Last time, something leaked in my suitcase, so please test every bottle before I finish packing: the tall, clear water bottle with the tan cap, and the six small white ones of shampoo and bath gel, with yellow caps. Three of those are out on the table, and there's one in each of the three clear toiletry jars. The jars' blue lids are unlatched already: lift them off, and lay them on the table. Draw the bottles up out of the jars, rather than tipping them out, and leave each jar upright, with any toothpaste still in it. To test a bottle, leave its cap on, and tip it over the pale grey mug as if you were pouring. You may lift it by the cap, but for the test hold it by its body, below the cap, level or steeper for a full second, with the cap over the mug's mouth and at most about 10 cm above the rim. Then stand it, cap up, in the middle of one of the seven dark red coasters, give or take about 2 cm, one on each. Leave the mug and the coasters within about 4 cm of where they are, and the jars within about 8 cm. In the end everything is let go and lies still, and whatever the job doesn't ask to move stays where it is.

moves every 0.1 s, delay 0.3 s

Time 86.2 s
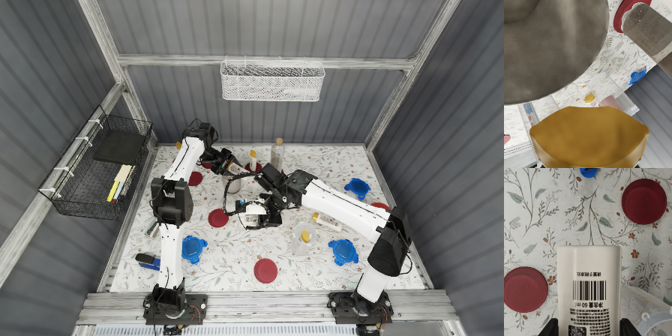C551 R502682334457590499488495599041 L487683393574567498550447569041

R460563489500497504490 L500496500
R470562495500499503490 L500497499
R482548500500500503490 L500497498
R489537502500500503490 L500497498
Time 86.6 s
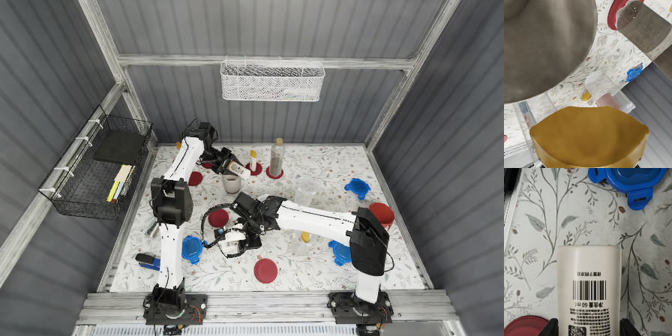C551 R487701321459591492476498597041 L488683393575566499549445568041

R493520501500500503490 L500496498
R495509501501500504490 L500495498
R495501501501500504507 L500497499
R495498501501499504500
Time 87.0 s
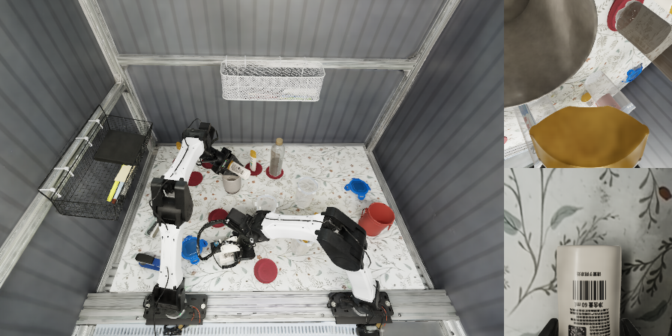C551 R485720320463592489476502597041 L488683393575566499549445568041

R497497500501499503514
R497497500501499503505 L500502500
R497497500501499503517 L500502500
R497497500501499503512 L500502500
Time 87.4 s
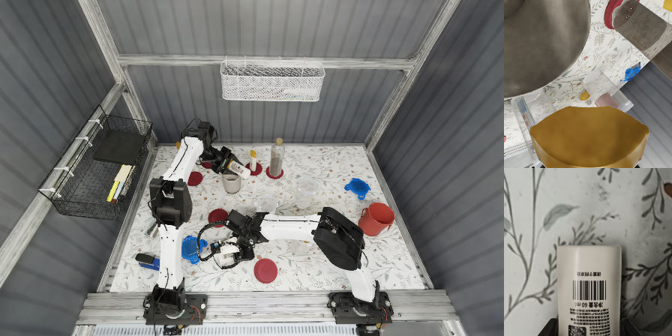C551 R484722320463592489476502597043 L488681393575566500548444568041

R500494499500499501510 L500502500
R503490497 L500502500
R504481497 L500502500
R504472497 L500502500
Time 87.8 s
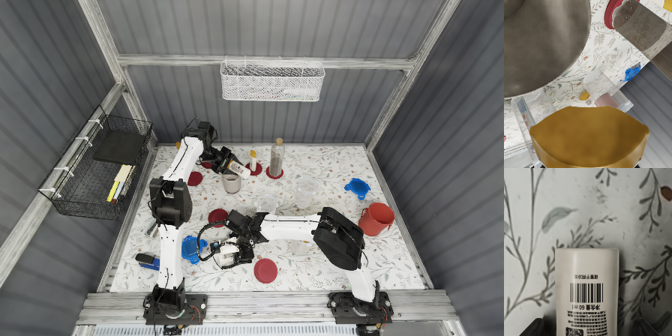C551 R483722320462592490476501597062 L488681393575566500548444568041

R501467498500500501505 L500502500
R495462501501500503505 L500502500
R492466502501499505500
R494473502501499504500
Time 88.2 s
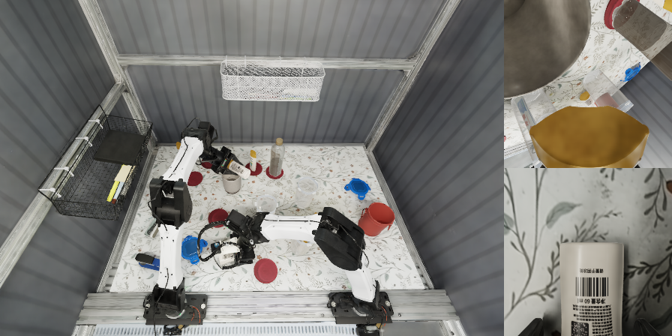C551 R485721319464592489476502597064 L488681393575566500548444568041

R497479500501499503500
R498481500
R496481500501500503500
R496480501501500504500
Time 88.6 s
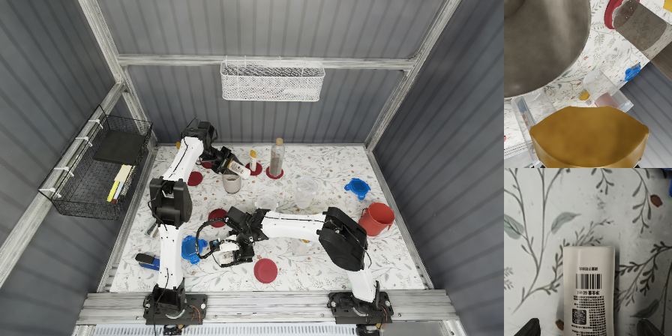C551 R484717320463592489476502597067 L488681393575566500548444568041

R495482501501500504500
R496486500501499503500
R498494500
hold
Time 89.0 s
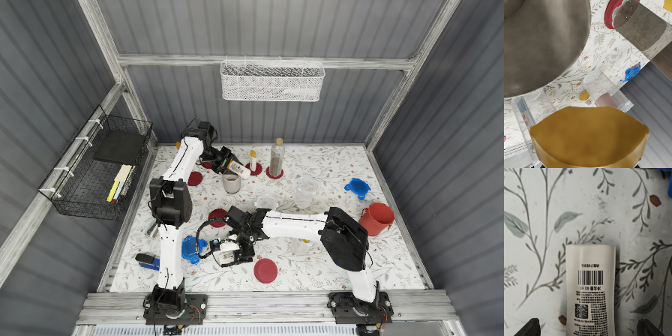C551 R484715320462592489476501597067 L488681393575566500548444568041

R501503498
R501503498
R500503499
R500503499
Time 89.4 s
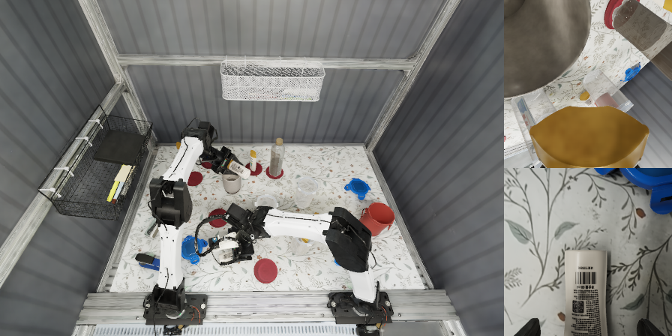C551 R483712320460591490476500597067 L488681393575566500548444568041

R500503499
R500503499
R500503499
R500503500
R500503500
R501503500
R500502500
R500502500
R500502500
R501502500
R500502500
R509496497498499497500 L494499511511503504490
R519491494497498493500 L488498521522505508490
R535473495497498491500 L474488542541508514490
R546455498497499491500 L462476559557510518490
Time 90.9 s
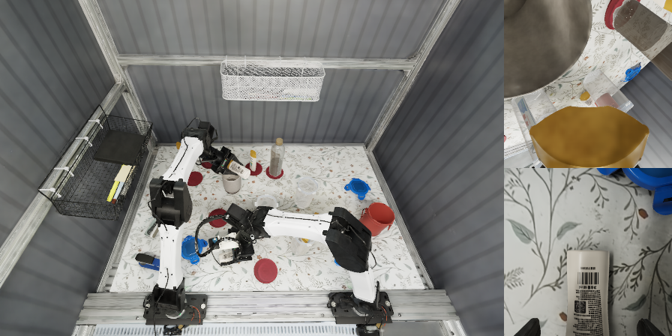C551 R483712320460591490475500597067 L488681393575566500549444567041

R559437506499501494500 L446464572568510524490
R568427514500504496500 L437453578575509529490
R577432519500507496500 L436448578576508533490
R581442518499509494500 L439447576576507536490
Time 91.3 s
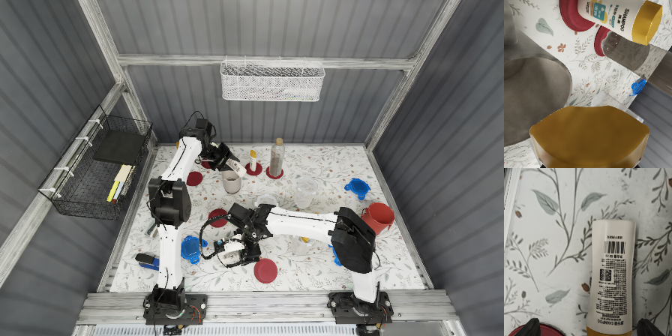C551 R492708317470594485473507596067 L482683403568572516560433545041

R585455518498511493500 L445457570571505537490
R586461518499513493500 L449464565567502537490
R588469520500516494500 L454473557562500535490
R588475520500518494500 L457474552559499534490
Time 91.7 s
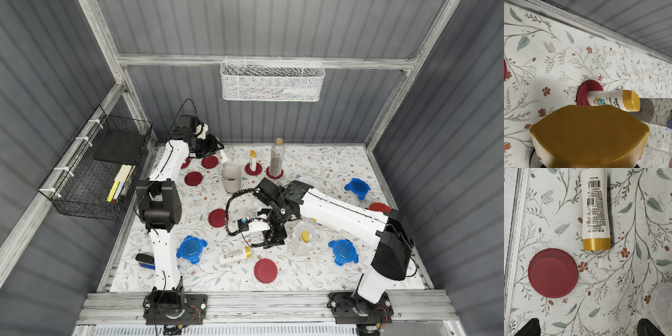C551 R513687326469594490482505598067 L464680422552567554580439499041

R590487523501521494500 L464485543553498531490
R590498524501522493500 L470500537547497528490
R588512527502523493500 L479523526534497521490
R585519531505523494500 L485536517524497515490
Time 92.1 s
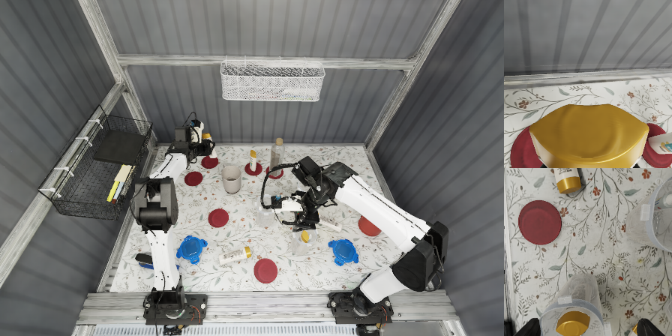C551 R538676336469595497503504600067 L452686434537550579593472475041

R578533535507520494500 L489530509516498509490
R571542540510517494500 L492519506511498505490
R554551532508511493500 L496501505511500503490
R542558523505507493500 L499500503508502502490
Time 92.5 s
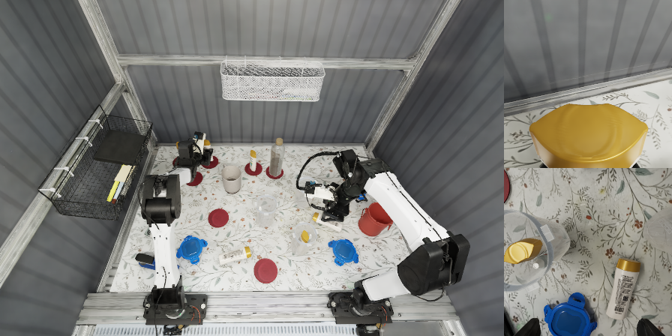C551 R566680346474596506532503595067 L448704439529539587595494471041

R526552507499503495500 L500500501506502501508
R516541495496501496500 L501500500505503501500
R510522495497501497500 L500500500504502500514
R508511497499501497500 L500500500504502500506
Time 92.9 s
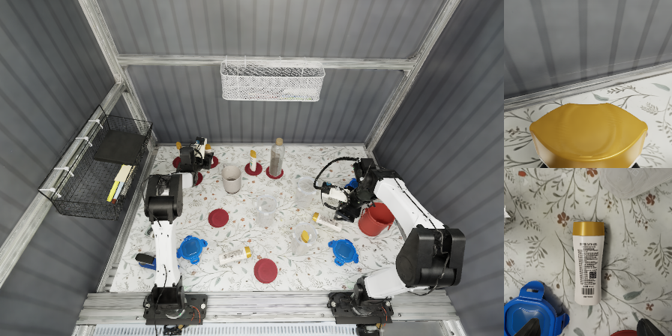C551 R582696353479597512546499589067 L448708440529535589595497470041

R507505498 L500499500504502500517
R507505497 L499497500505501501512
R507505495498501498500 L497494496505501501510
R507505494498501498500 L495491492504501501500
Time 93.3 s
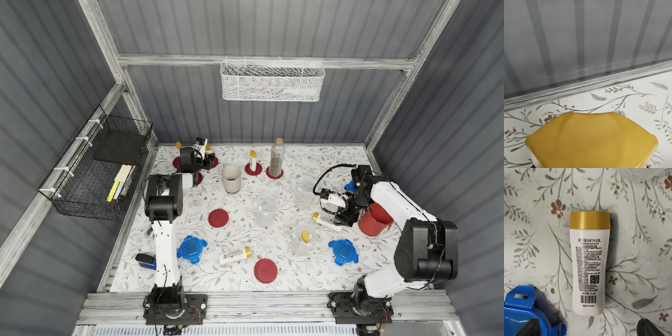C551 R583703353480597511545500589067 L448709440530535589595497469052

R506504495498501498500 L491485479500500501500
R504503496 L487474470499499501500
R502501498 L487459454494498503505
L489446445490498504505
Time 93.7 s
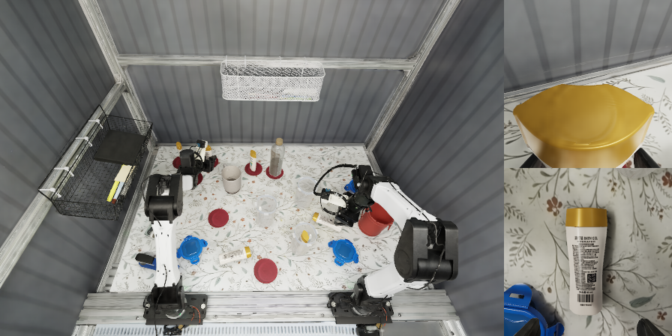C551 R584703353481598510546499589067 L448712437531536588595496468063

L498446432484499507500
L506457422478499508500
L515474412472501510500
L521488405469503512500
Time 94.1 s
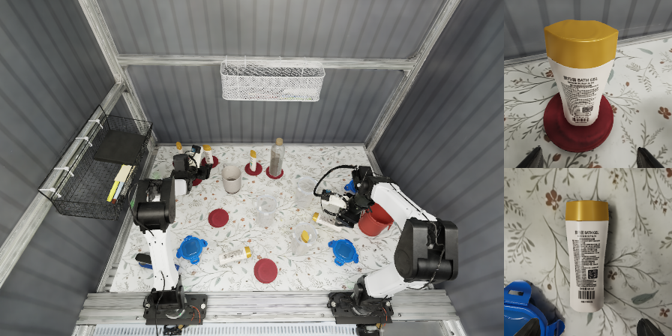C551 R585704352482598510546499589067 L445706422530547583595494470067

L529497402467508514500
L530501400468510515500
L529503401469513516500
L528503401470516517500
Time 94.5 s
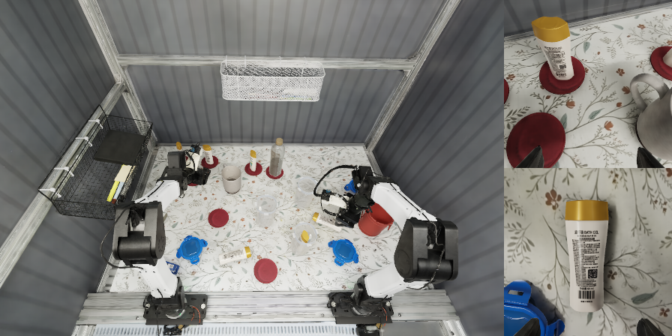C551 R585704352482598510546499589067 L449693399527565571595496468067

L528504403471520519500
L527503406473523521500
L527500412477527522500
L527497417480530523500
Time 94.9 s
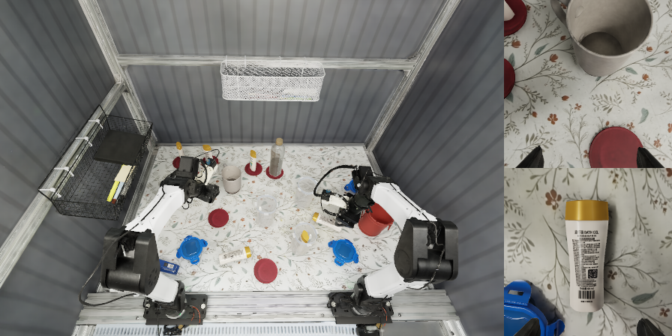C551 R585704352482598510546499589067 L462692372526585546589498454067

L527501422484534524500
L527505427485538525500
L524515437488536524500
L522523449489534523500
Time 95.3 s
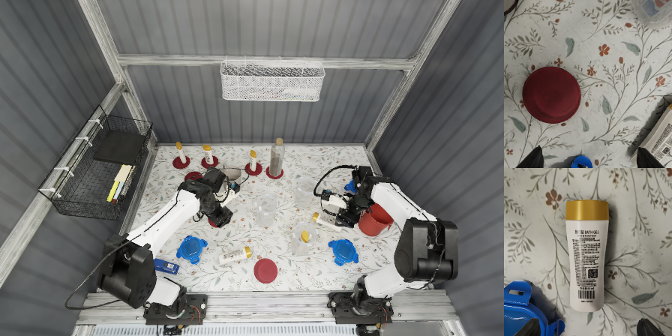C551 R585704352482598510546500589067 L475695345518597517570499429067

L512523465492524518500
L505518477495516514500
L498506489499508509500
L494499496500504506500
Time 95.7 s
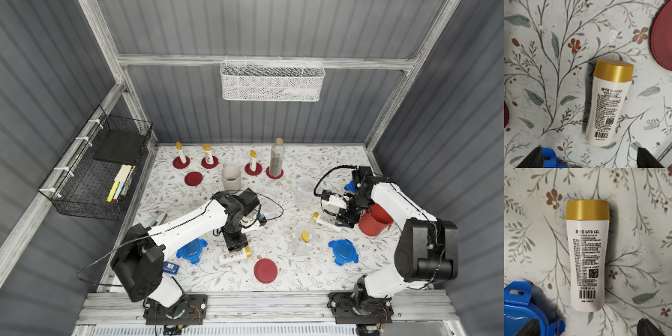C551 R585704352482598510546500589067 L487702325501600499536499407067

L493496498501502504500
L493495498501502504500
L494495497500502504500
L494495497500502503500
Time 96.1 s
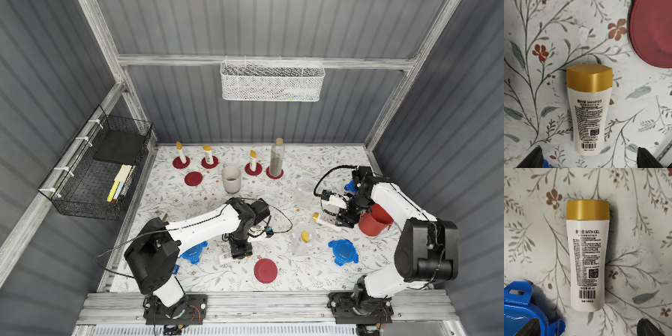C551 R585704352482598510546500589067 L489706322494600496528498404067

L495495497500501503500
L496495498
L498496499
L500496500
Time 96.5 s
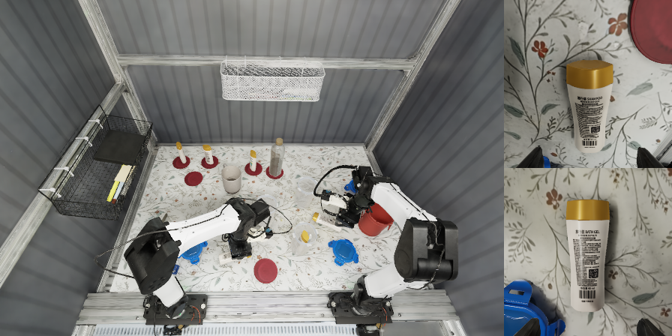C551 R585704352482598510546500589067 L488706322492600496527499404067

L501497501
L501498501
L501498501
hold
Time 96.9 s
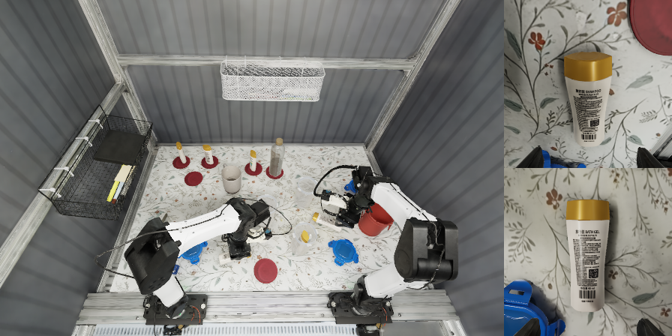C551 R585704352482598510546500589067 L487706321489599496526499404067

hold
R498503504502501500500 L499502501500499502500
R497507508504501500500 L498505501500499506500
R495517512505503500500 L499515502498499511500
R493525516507504500500 L499527502497499515500
R492532514505504500500 L499539501496498515500
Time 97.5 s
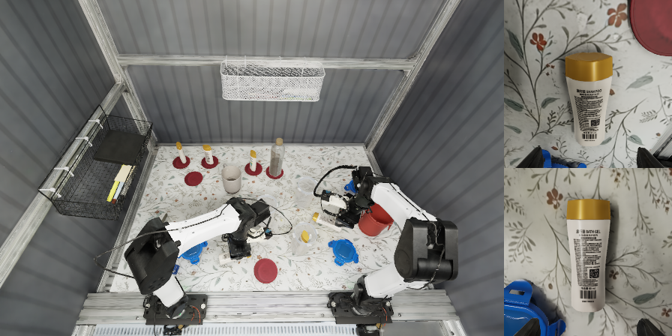C551 R585705352482598509546500589067 L487705321489599497526500403067

R492535512503504500500 L497544500497499513500
R493532510501503500500 L498539500498499508500
R494528508501502500500 L497535499499499505500
R494520507501501500500 L493528496498499504500
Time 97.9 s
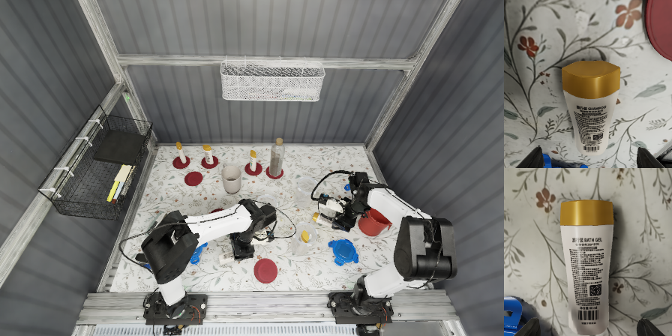C551 R584712352482598511548499588067 L488712322477597494526500403067

R495515504500501500500 L490523494498499504500
R496509505500501500495 L491518494498499504496
R497506505500501500495 L492514495498499504500
R497504504500500500493 L492512495498499504493
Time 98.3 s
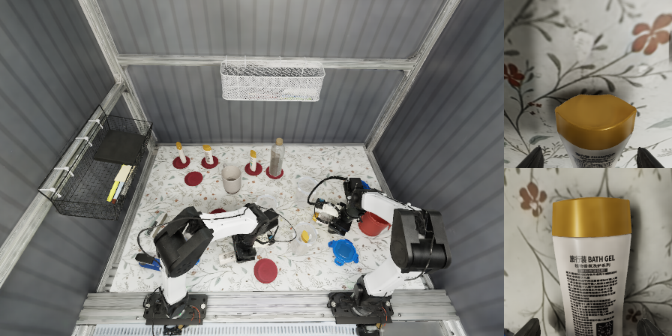C551 R583720352482598510549500587067 L488719322474596494526500403067

R497503504500500500495 L492512495498499504495
R497503504500500500493 L492511495497499504493
R497503504500500500495 L492511495497499505495
R497502504501500500488 L492509495498499504488
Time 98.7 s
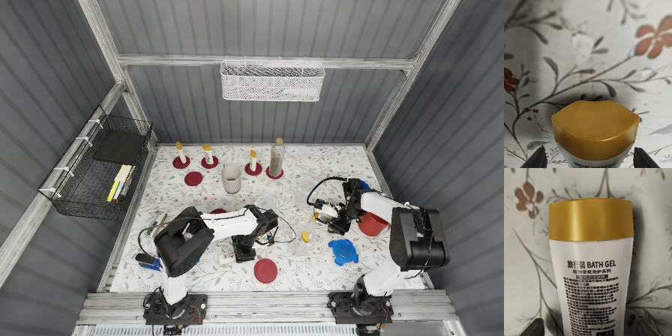C551 R583721352482598510549500587060 L488720322475597494526501403061

R498500505501501500490 L494506497499499503490
R499499504501501500483 L497501498499500501482
R500499502501501499488 L501499500500500500487
R500498501500500499489 L501499500500500500489
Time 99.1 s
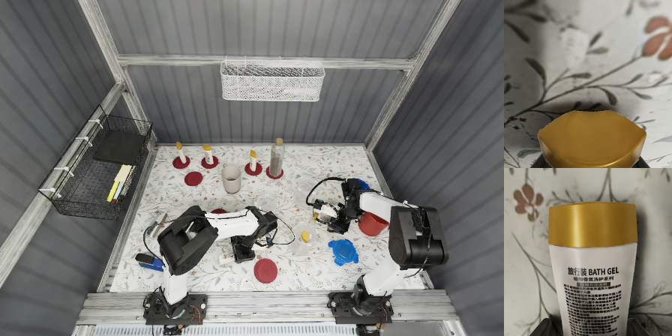C551 R582722352482598509549501587048 L486723321471595492527500404049

R500498501500500499489 L501499501500500500489
R501492495498500499490 L499492500499502500489
R503486489495501499490 L497485498498504500490
R504467483494503499490 L493469504501510495490
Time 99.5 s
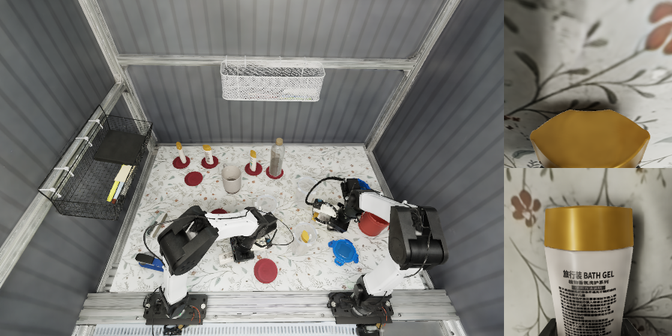C551 R582722352482598510550500587040 L486723321471595492527500404041

R506448480494506499490 L490453511504515490490
R501427478497508499490 L487436532513522483490
R496415476498509498490 L479430548520526481490
R480418472498505498490 L476433570529528486490
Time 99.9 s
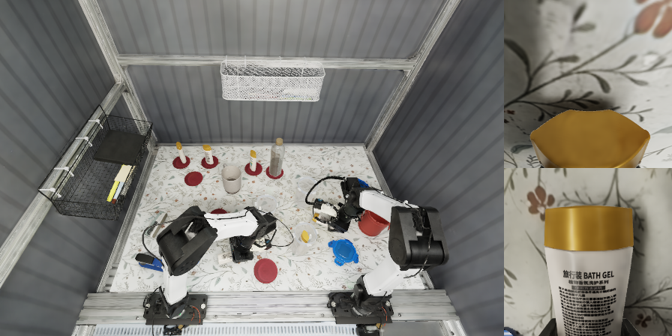C551 R582718350482598505550504586040 L485721321471596492522499403041

R466425469498502498490 L479439585535528490490
R449440468498497498490 L485445597538528498490
R440449471499495498490 L491444606541527503490
R431462475500494499490 L495441611542526508490
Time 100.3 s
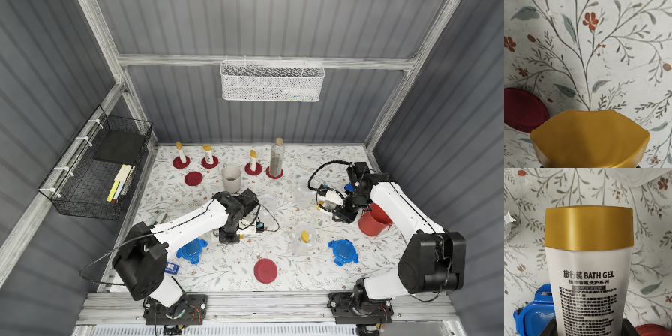C551 R577692349483598511554500584040 L478701335491598515506516401041

R426471480501495500490 L495442613541524513490
R422489483501497501490 L495448614538521518490
R418500487501500501490 L494451613537518520490
R416512491503503503490 L494458604534515520490
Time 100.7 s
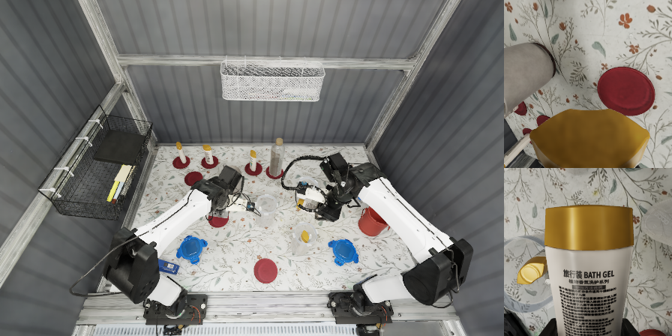C551 R554676341481598511542498591040 L473690363496588547483545412041

R411517498505506506490 L494463595531512520490
R413529502506509508490 L495472570523508515490
R415536504506512510490 L497480550516505510490
R424549506505514510490 L499477531513503504490
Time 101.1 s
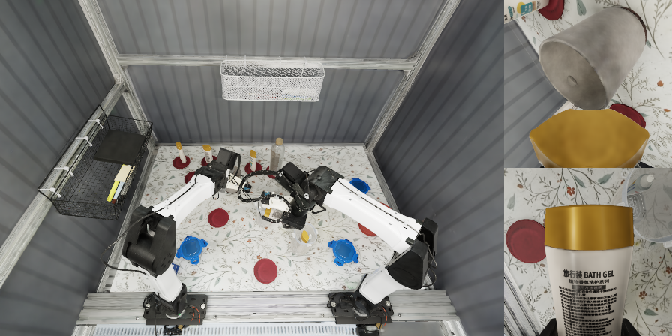C551 R526678333481598507533500594040 L470686392490573567459559430041

R431556508505514509490 L500473523512502501490
R449563508504514506490 L500470520512501499490
R465569506502512503490 L500470518511500498490
R484560505501509500490 L499471517511499498490
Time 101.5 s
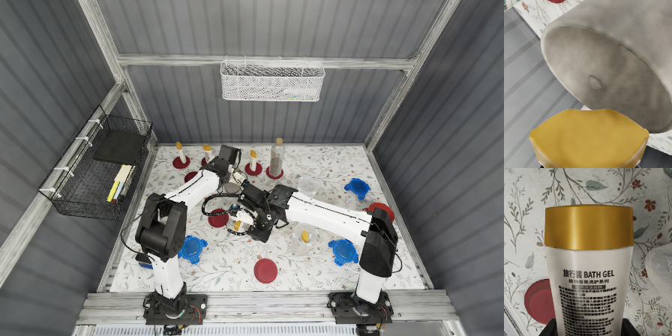C551 R501693330479598508539501592040 L469689402486567573447557437041

R494548504501506499490 L499472517511499498490
R499528505502504500490 L499475515510499498490
R500516504502502500490 L500483510507500498490
R500507504503501500508 L501489505504500498490
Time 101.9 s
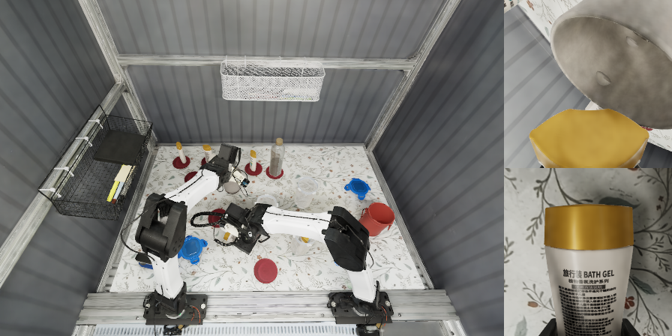C551 R493716328483598507547502588040 L469687404487565575446559439041

R500505504 L501494502
R501504504503500500514 L501496500
R501504504502500500506 L501497499
R501504503502500500517 L501498499
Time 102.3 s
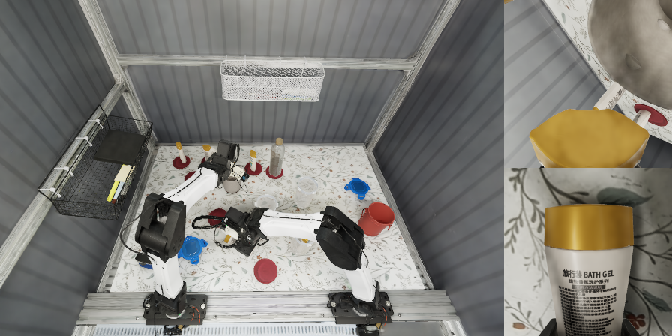C551 R493721328484598507549502587040 L469683407487560579448563443041

R502504503502500499512 L501498499
R505500501501500498510 L501498499
R507495500500500497500
R506486499500500497505 L501498499
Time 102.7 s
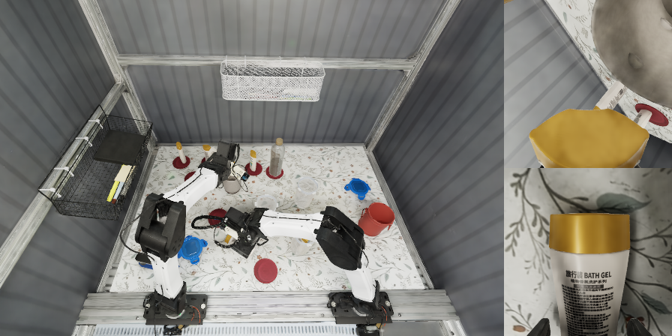C551 R492721329483598508549501587057 L469682407487560579448563443041

R506477499
R500471501501500500500
R494468503502500503500
R495472503502500504500
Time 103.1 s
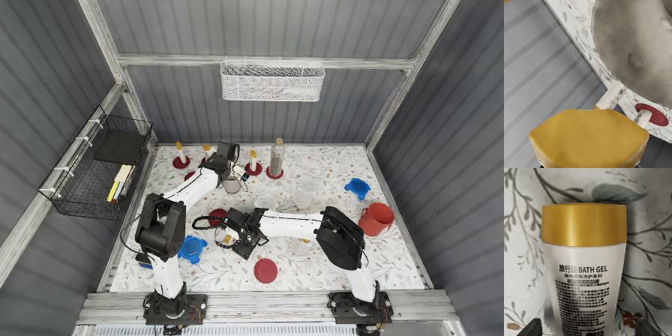C551 R494721329486599508549500587065 L469682407487560579448563443041

R496476502501500504500
R497478501501500503500
R497478502502500504500
R496478502502500504500
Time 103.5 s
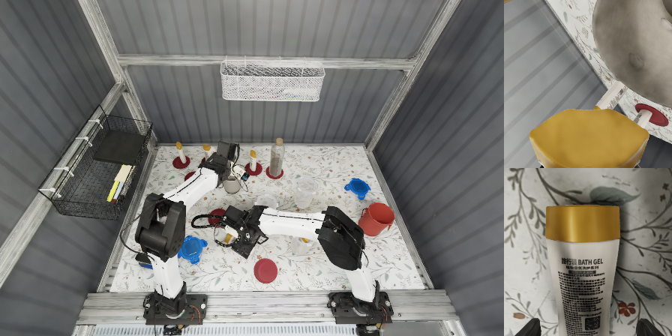C551 R494718329487599508549499587066 L469682408487560579448564443041

R496478502502500504500
R496481502502500504500
R496487502
R499496500
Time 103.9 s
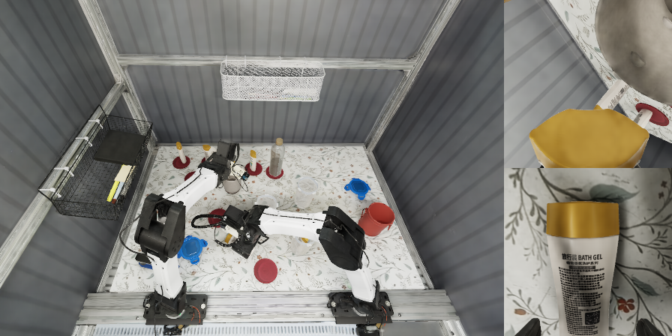C551 R494717329486599508549499587066 L469682407487560579448564443041

hold
R501503499
R501503499
R501503499
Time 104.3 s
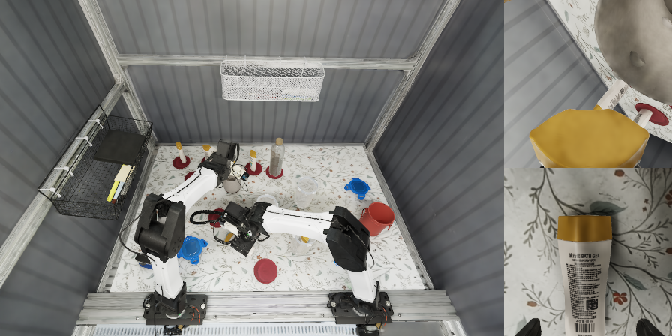C551 R492712330483598510549500587066 L469682407487560579448564443041

R500503499
R501503500
R501503500
R501503500
R501503500
R501503500
R501502500
R501502500
R501502500
R501502500
R501502500
R501502500
R505495498499503499500 L501498503503495489490
R510488496500505500500 L501495505506491478490
R525469494499510500495 L494491509512483460490
R539451492499514501495 L486486513517476447490
R553433494499520502489 L473488514520470436490
R563427496498525501491 L467490515521468429490
